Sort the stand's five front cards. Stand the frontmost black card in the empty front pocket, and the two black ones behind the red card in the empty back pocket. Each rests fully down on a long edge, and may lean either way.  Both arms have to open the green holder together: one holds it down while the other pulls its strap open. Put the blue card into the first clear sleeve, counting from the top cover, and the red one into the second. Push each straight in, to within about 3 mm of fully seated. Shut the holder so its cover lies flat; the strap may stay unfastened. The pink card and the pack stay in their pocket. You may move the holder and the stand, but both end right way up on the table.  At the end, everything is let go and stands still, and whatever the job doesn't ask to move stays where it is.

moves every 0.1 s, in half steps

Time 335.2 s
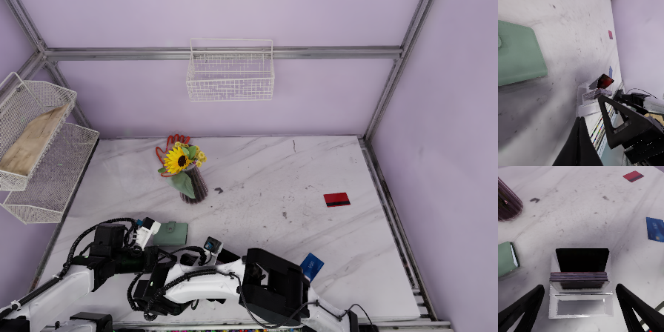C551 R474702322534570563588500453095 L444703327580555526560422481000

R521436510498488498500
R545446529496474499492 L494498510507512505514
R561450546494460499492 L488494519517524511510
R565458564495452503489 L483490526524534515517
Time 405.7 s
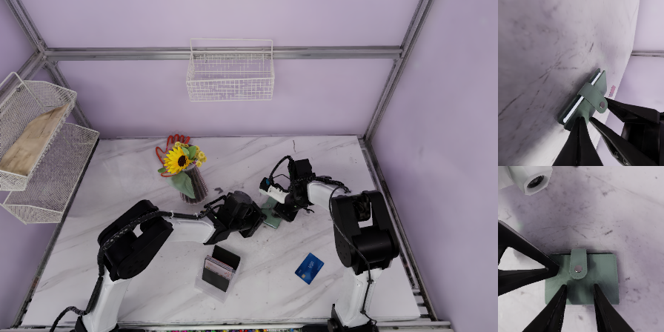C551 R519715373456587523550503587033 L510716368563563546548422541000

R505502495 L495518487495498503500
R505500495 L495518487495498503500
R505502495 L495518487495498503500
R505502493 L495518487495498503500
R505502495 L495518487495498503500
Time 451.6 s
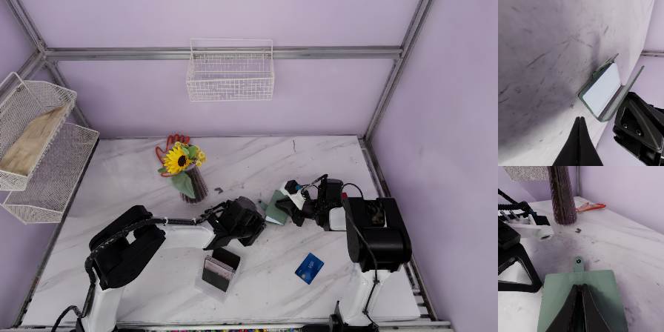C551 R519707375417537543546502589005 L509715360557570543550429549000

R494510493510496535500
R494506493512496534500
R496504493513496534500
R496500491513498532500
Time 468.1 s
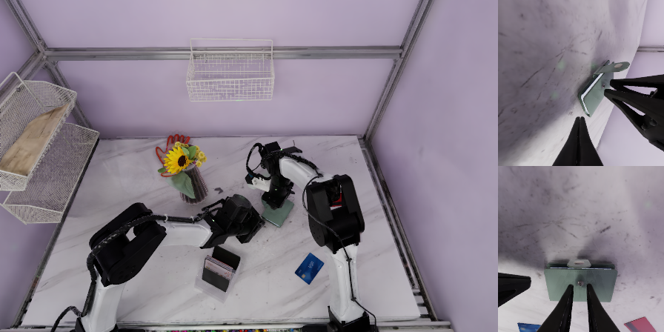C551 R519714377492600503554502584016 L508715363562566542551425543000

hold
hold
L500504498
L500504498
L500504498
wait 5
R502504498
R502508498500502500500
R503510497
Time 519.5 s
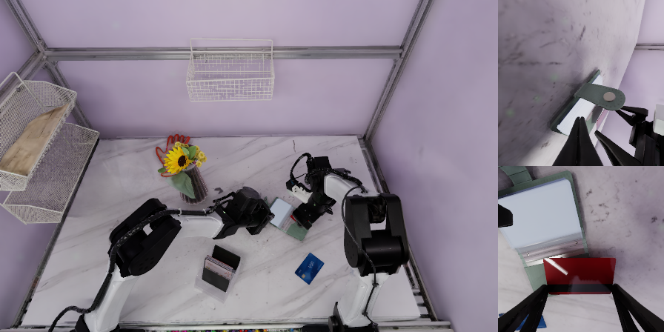C551 R546715366489599513574500568084 L517717370565564541550423541000

R462510475497480503500 L484524493494496510500
R471508482495486505500 L484524493494496510500
R473510481495486505500 L484524493494496510500
R471510480495486503500 L484524493494496510500
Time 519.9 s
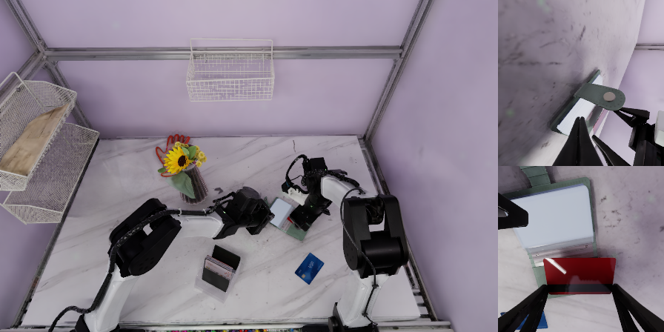C551 R543715365488598513570499572084 L517717370565564541550423541000

R469510478495484503500 L484524493494496510500
R469510478495486503500 L484524493494496510500
R477510478495488503500 L484524493494496510500
R482510481495492503500 L484524493494496510500
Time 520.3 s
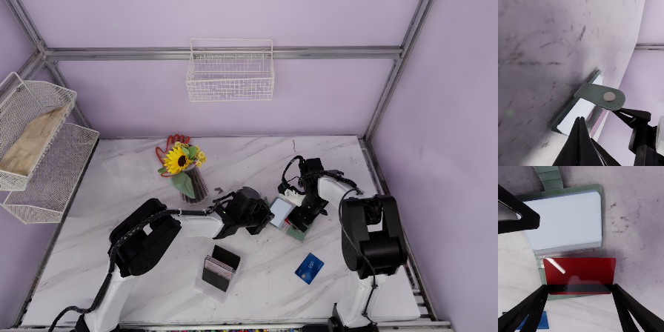C551 R541715365488599512567499574084 L517717370565564541550423541000

R484510481495494503500 L484524491494496510500
R484510483495494503500 L484524493494496510500
R484510483495494503500 L484524493494496510500
R484510483495494503500 L484524493494496510500
R486508485495496503500 L484524493494496510500
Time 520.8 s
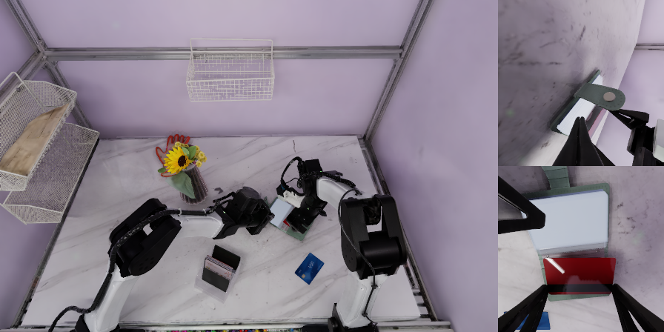C551 R540716364487599511565500576084 L517717370565564541550423541000

R492506490 L484524491494496510500
R497504495 L484524493494496510500
R499502496 L484524493494496510500
R501502496 L484524493494496510500
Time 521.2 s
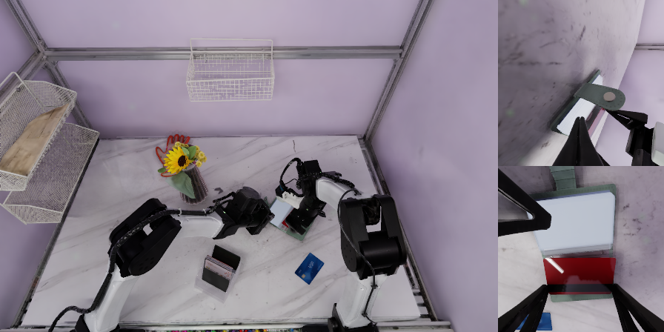C551 R539716363486598510565502576084 L517717370565564541550423541000

L484524493494496510500
L484524493494496510500
R522500497500506500500 L484524493494496510500
R542498497500512500500 L484524493494496510500
R559496498500516500500 L484524493494496510500
R568490502502520500500 L484524493494496510500
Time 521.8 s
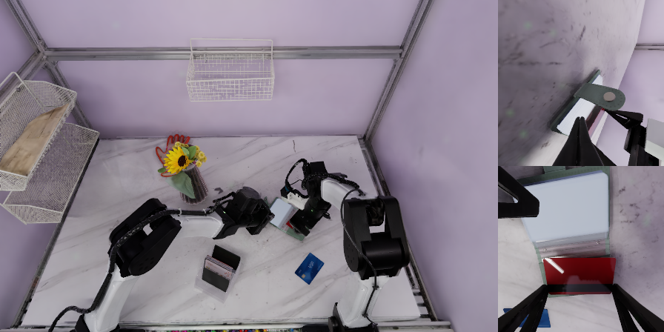C551 R544716362486599510569502573084 L517717370565564541550423541000

R555490500502516500500 L484512493494496510500
R540492497502512500500 L484502493494496510500
R524494497500506500500 L484492493494496510500
R514496499 L484482493494496510500
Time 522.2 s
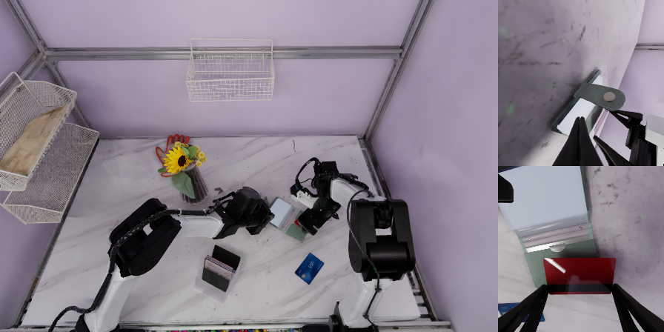C551 R549716362487598511572502569084 L517717370565564540550424541000

R510496500 L475474477494496510500
R508496500 L468470466494496510500
R508496500 L467468462495498507500
R508496500 L473470469500500500500
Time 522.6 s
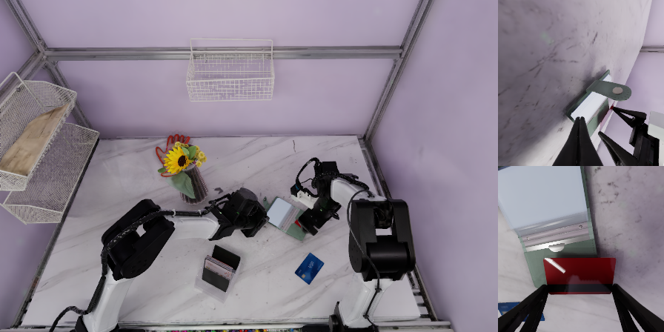C551 R549716362487598511572502569084 L512717367561569540553427544000

R508496500 L480472476505504497500
R506496501 L486472483509504494500
R502496502 L506446499514506487500
L506448499514506487500
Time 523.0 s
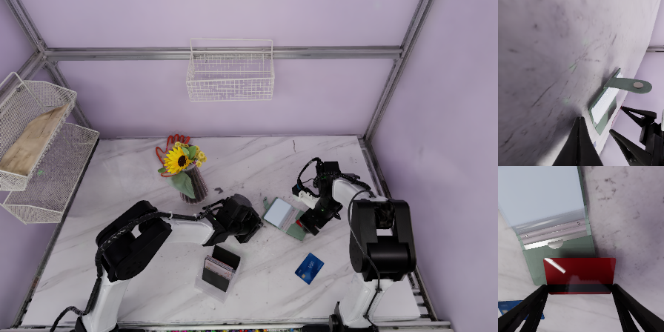C551 R550715362487599511573502568084 L507721364559570540555429544000

L503450497514506487500
L501452496514506489500
L501452496514506489500
L503452495512506489500
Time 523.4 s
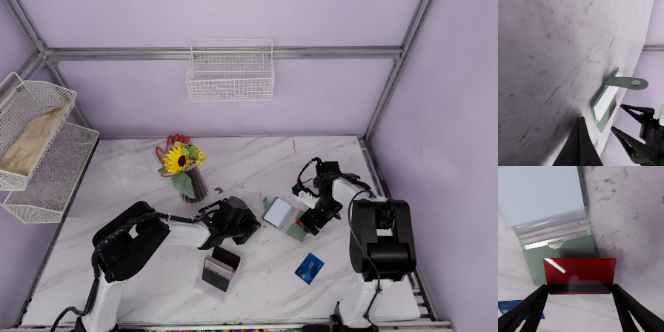C551 R550715362487598511573502568084 L505721363561567542554426540000

L507452496510504490500
L512452499508504490500
L514452499506504490500
L512454499507504492500
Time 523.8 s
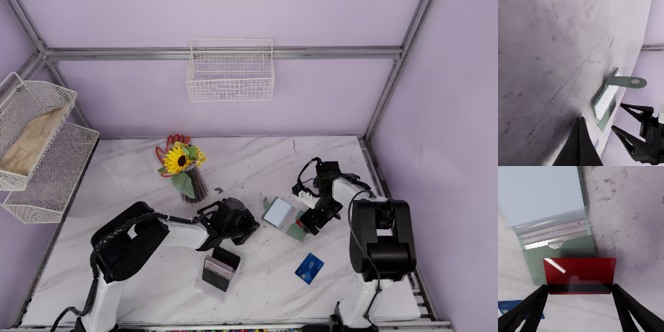C551 R550715362487598511573502568084 L504721363561567543554425540000

L514454499506504490500
L514454499506504490500
L517456502506504490500
L522456506508504488500
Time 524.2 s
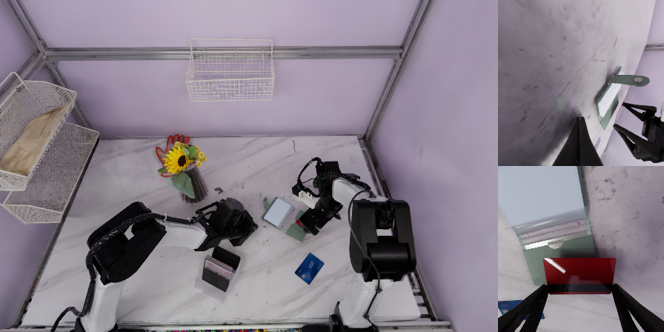C551 R550715362487598511573502568084 L503721362560569541555427541000

L524456509510504488500
L525458511510502488500
L523460511510502488500
R500500502502500500514 L521464512510502488500
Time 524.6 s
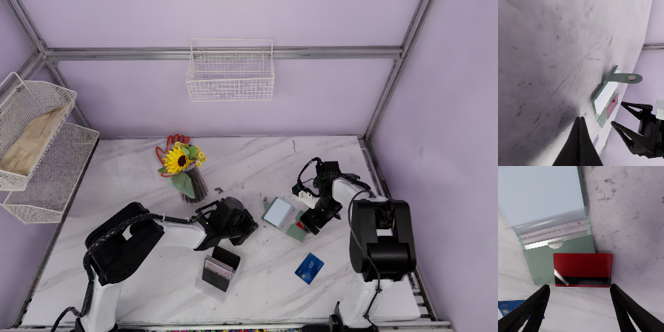C551 R550715362487598511573502568083 L503718362561567542554426540000

L517472513508500490500
R500500502502500500493 L512480510505500493500
R500502500500500500486 L508488509
R500502498500500500492 L505492505
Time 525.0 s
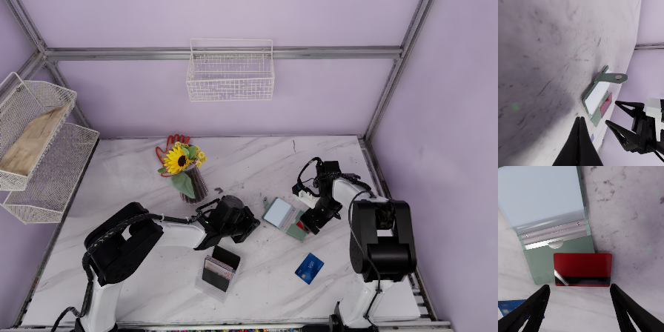C551 R550715362487598512573502568079 L505716363563564543552423537000

L505496503
hold
hold
hold
